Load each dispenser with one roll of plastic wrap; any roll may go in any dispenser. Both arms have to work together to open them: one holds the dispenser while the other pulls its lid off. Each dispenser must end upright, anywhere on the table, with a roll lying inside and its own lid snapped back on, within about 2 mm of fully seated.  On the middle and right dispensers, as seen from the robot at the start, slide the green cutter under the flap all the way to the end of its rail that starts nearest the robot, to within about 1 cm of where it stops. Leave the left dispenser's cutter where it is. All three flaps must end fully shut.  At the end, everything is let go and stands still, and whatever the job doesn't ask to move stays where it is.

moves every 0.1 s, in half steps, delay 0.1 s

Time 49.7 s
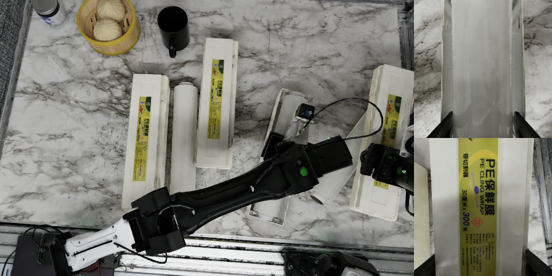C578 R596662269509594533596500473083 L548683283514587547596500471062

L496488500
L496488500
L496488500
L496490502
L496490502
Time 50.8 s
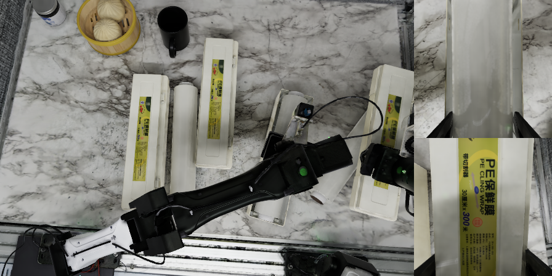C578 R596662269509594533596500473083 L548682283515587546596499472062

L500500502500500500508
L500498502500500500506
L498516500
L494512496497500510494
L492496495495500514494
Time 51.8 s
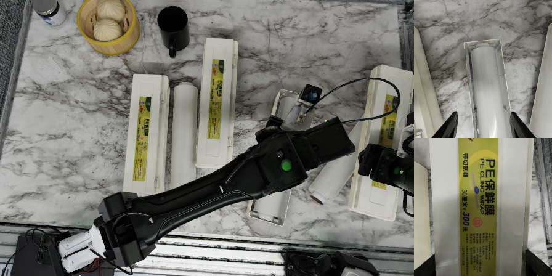C578 R593662269509594533597500475083 L542660287527583549590496457052

R390506441500510502490 L503540568515584483487
R400508441500518500490 L510542561517590481481
R406512440498524500490 L514542555517592481488
R451524459496528498490 L511542549517594483482
R496532478498530496490 L507540546517596483488
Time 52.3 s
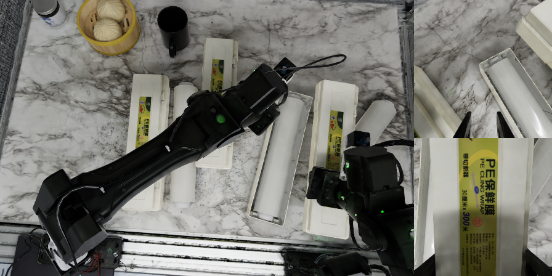C578 R568663260504594535599502485083 L533662303549577542569495428025

R528526494500530494490 L504542536515596483481
R524512502504520494490 L502554530513598483487
R517498511506514496490 L517564507505578490500
R515496511506510496490 L527574486498556494500
R513496509506508496490 L530580464488538501500
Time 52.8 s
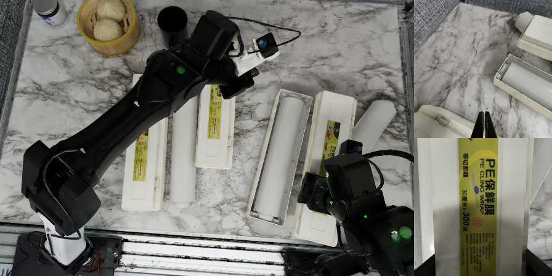C578 R565667256507595531597501476083 L527657319572564524529504404000

R513496509506508496490 L533578460484528501500
R511496507504506496490 L528580468482520503500
R508498505502504498490 L524582472482516505500
R504498502 L521578479482512505500
R502500502 L513562485486508505500
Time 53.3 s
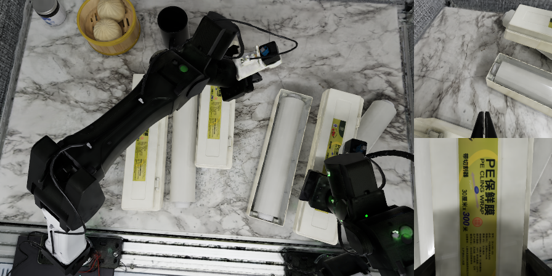C578 R567667257510594533596500473083 L530661315575564515518502402000

L505538492492504503500
L500512498
hold
hold
hold
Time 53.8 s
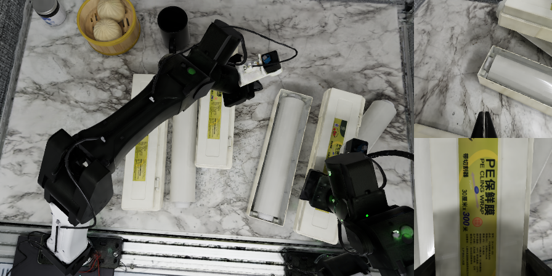C578 R567667257510594533596500472083 L531667314575566509515498401000

R463502509504498502490
R427502517508498503490
R401506525510498505490
R398504531513504507490
R406502539515512507490
R407502541515514507490
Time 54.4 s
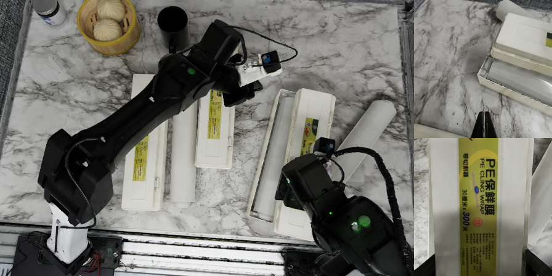C578 R553671258508594534598499478083 L531667314575566509515498401000

R438514534512514505490
R470526524510512505490
R493516517510512503490
R501510508506508502490
R502504504504506500490
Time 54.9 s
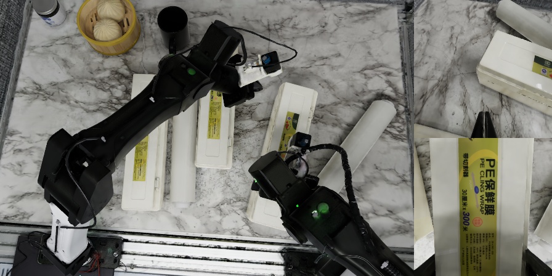C578 R543675263507592538597503474083 L531667313575566509515498401000

R502502502
R504502500
R506504500
R506504498
R504504498
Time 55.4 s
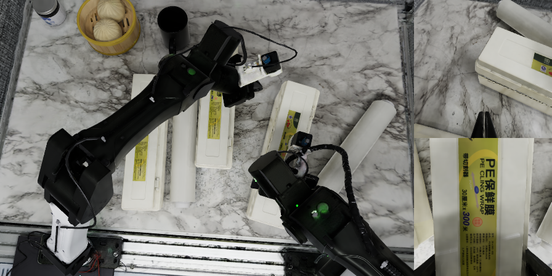C578 R543675264507592539596505472083 L531667314575566510515498401000

R502502498
hold
hold
hold
R498506496498496496490
R496512494496496494490
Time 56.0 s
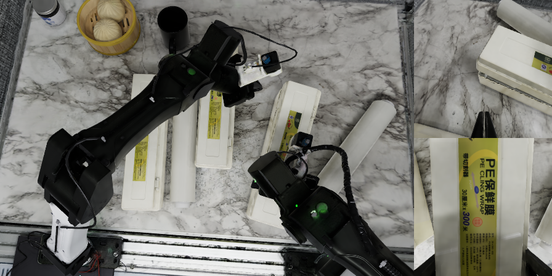C578 R544675264508592539596504472083 L531667314575566510515498401000

R496516494494496494490
R498514496494498494490
R502512500494500496490
R502510504496502496490
R502510504494502496490
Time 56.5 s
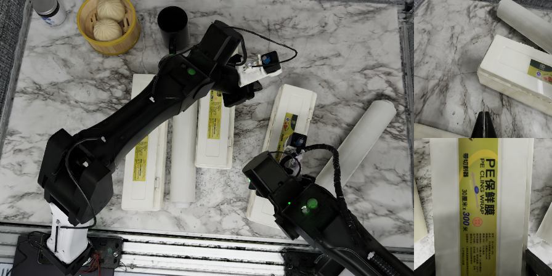C578 R543678263511592537596499473083 L531667314575566510515498401000

R502512502492500497490
R498512500492500499490
R496510498492500499490
R504528478480498497490
R513546457470496496490
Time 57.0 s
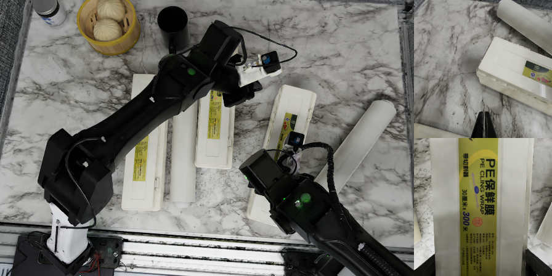C578 R544680264514593535596495473083 L531667314575566510515498401000

R522566436458496495490
R528584418448494496490
R529582420449494493490
R527574422451494493490
R508522465480496499490
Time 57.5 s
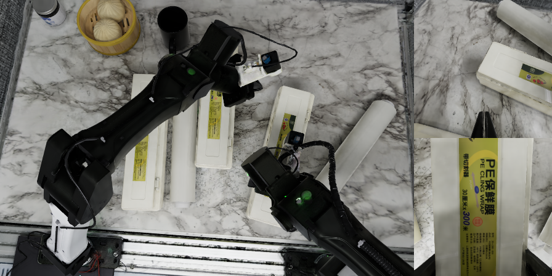C578 R543681264512593533596497473083 L531667314575566510515498401000

R490476503507496508490
R492482501504496506514
R494486498502496506511
R498476500498498504508
R496466504494498504500
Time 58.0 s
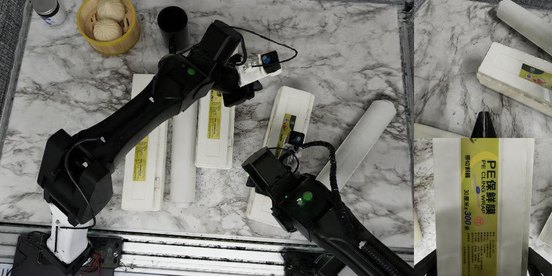C578 R543681264512593534596498473092 L531667314575566510515498401000

R496470504494498504500
R496478500494498504500
R500492494492498503500
R499496492492498503500
R498494494494498502500
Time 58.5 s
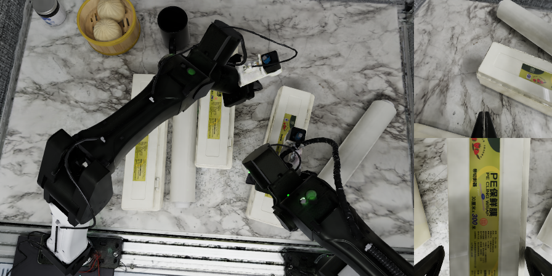C578 R543677265511593535596499473092 L531667314575566510515498401000

R496494494494498504500
R496494496496496504500
R496496498
R496498498
R496496498
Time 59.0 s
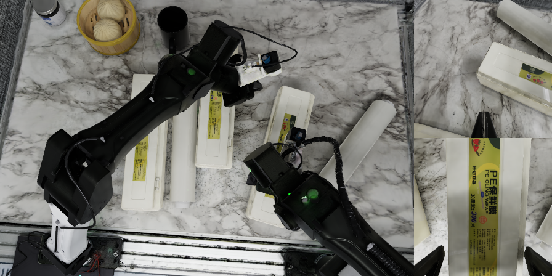C578 R543677265510594533596499474092 L531667314575566510515498401000

R498496500
hold
R500500502500502500473
R500504502500504500473
R500506502500504500485
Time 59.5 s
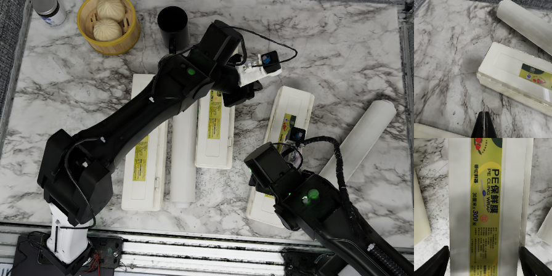C578 R542677264509594532597500474077 L531667314575566510515498401000

R500506502500504500493
R486502505503498512493
R472498506504494524493
R466484506510490551490
R460472505517486575490
R466460502524482593490
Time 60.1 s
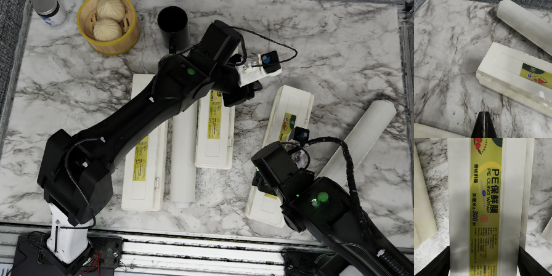C578 R542675265498594534596511474073 L531667314575566510515498401000

R468452498529480600490
R476450496531480600490
R481450493533480596490
R490458495530484584490
R496464496527486574490
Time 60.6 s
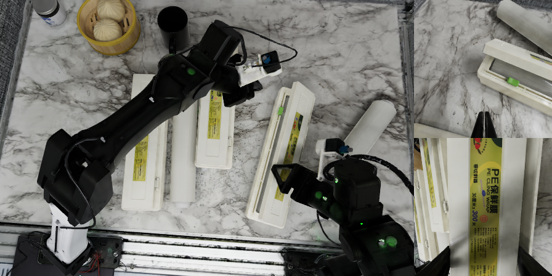C578 R545671263450571549573565480073 L531667314575566510515498401000

R500482498518494553490 L528496500
R506500500506502536490 L558490500
R500502500503502520490 L554490502
R498502502501500512490 L540512501
R496502502501500508490 L508544499489496509500
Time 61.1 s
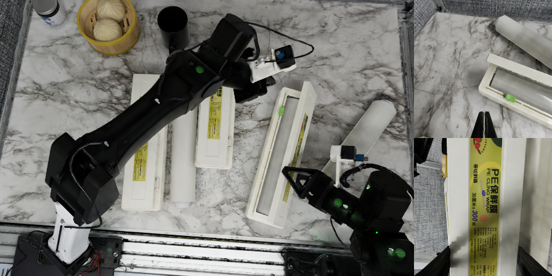C578 R547669263434552554554583485073 L538659313578562512513502401000

R496504502501500508490 L498556506489494511500
R496502502501500508490 L497550508491494509500
R496502502501500508490 L499542508492496507500
R496502502 L500536506492498507500
R496502500 L500522506496498504500
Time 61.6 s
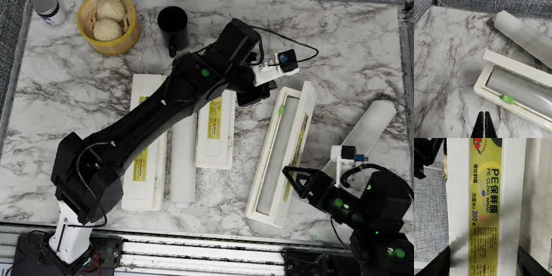C578 R547669263434551555552584485073 L539663313576564511514500401000

R498504500 L500504504
R498504498 L498490504
R498504498 L500488502
R498504498 L500488502
R500504498 L500488502
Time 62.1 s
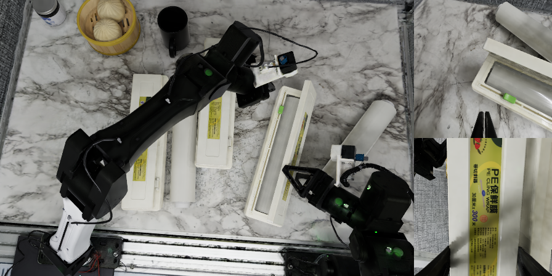C578 R547669263433549555550585486073 L539667313574567510515497401000

R500504498 L500488502
R500504496 L500488502
R500504496 L500490502
R500504496 L500490500
R500504496 L500490500
R500504496 L502490500
R500504496 L502490500
R502504498 L502490500
R502504498 L502490500
R500504498 L502490500
R500502496 L502490500
R500502496 L500492500
R500502498 L526508492502504498500
R500502496 L549526485500506498500
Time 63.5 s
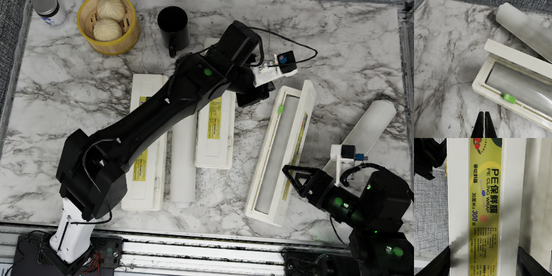C578 R547669263433549555550585486073 L539666313574566510515498401000

L569546481500508500500
L581576476496510502500
R500502498 L556610472490508507500
L524628474489502511500
L503598480493496509500
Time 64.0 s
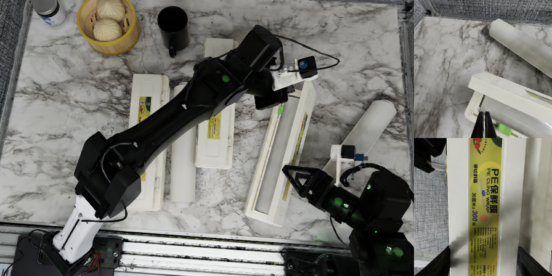C578 R547669263433549555550585486073 L550666310578562509510502401000

L497568484496492502500
L491538463500492500500
L486512439502492496500
L482490409504496494500
L480492387502498494500
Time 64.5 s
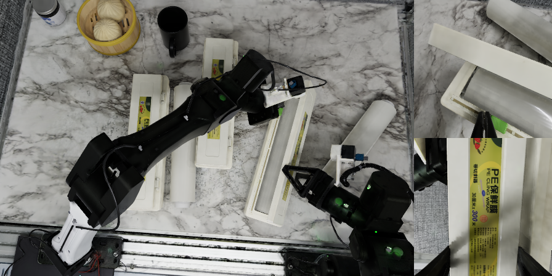C578 R547669263433549555550585486073 L545676304576565511515500401000

L475502373
L471512366498498498500
L463518372
L462518378498494500500
L462516388498494500500
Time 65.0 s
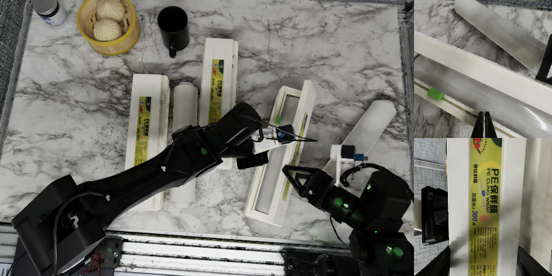C578 R547669263433549555550585486073 L538674277577564510513500401000

L463518394498494502500
L468520408498494502500
L468524420498494504500
L471528434496496506500
L472530444496496506500
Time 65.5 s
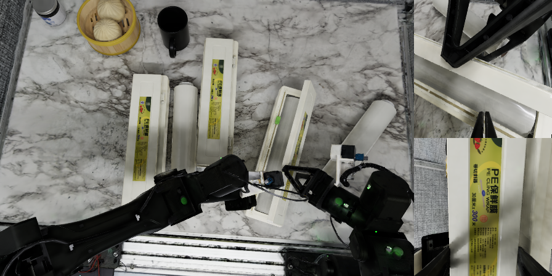C578 R547669263433549555550585486073 L532673258577563510513500401000

L475530454496496506500
L477532459497498508500
L482532465497502508500
L484532469497504508500
L476510500497502508500
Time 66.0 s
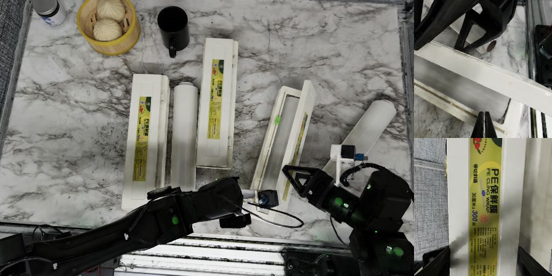C578 R547669263433549555550585486073 L529673249577563509512500401000

L468486530497500508500
L449474544497500508500
L435468551499502508500
L438484526497508510500
L448500508495512512500
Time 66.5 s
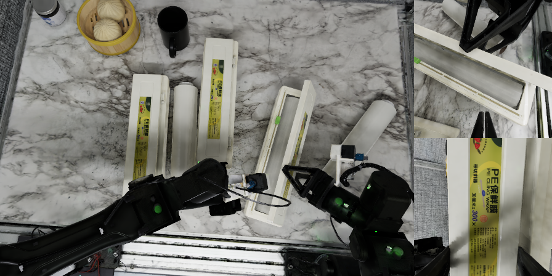C578 R547669263433549555550585486073 L522665257578561513516501401000

L469518490493512513500
L481526485493510513500
L491528485493508511500
L493526486495506508500
L495522490495506508500
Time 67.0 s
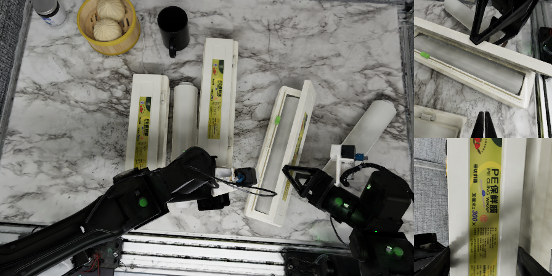C578 R547669263433549555550585486073 L518663258577563510513501401000

L495522490495504508500
L495520492494504506500
L498518496496502504500
L500514498
L500514500
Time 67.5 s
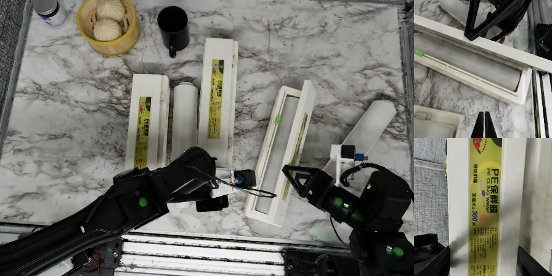C578 R547669263433549555550585486073 L517664257576564508511499401000

L500512500
L498506500
hold
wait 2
L519504541
L540508581500498500500
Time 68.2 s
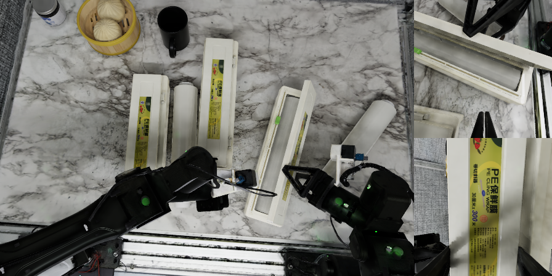C578 R547669263433549555550585486073 L517666257575565507510499401000

L560506612
L566500616
L567496606
L567498602
L565504602
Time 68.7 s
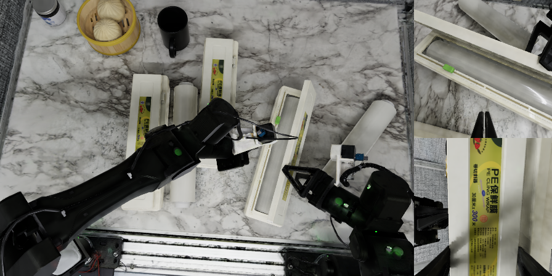C578 R547669263433549555550585486073 L529668281575565510514499401000

L563508600
L561512594498504502500
L558516588496504504500
L551530547494504504500
L547546509494504504500
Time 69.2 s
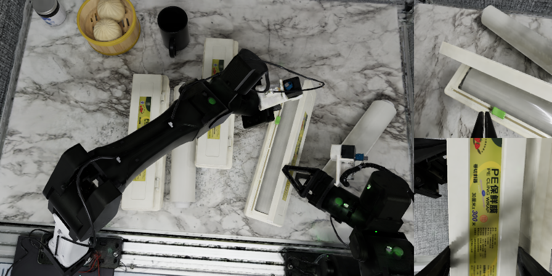C578 R547669263433549555550585486073 L543668304576564511513500401000

L525550480492504507500
L517540481494504504500
L515526483
L513522487
L511522489
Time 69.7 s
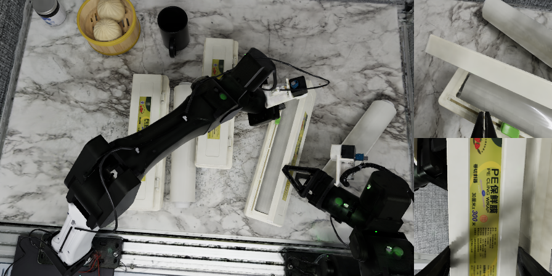C578 R547669263433549555550585486073 L546675304575566508512498401000

L511522489
L509522487
L509522487
L509522487
L509520487
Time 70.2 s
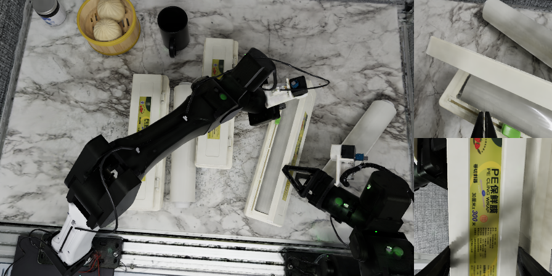C578 R547669263433549555550585486073 L546675304575565509512499401000

L507520489
L504514494
hold
hold
hold
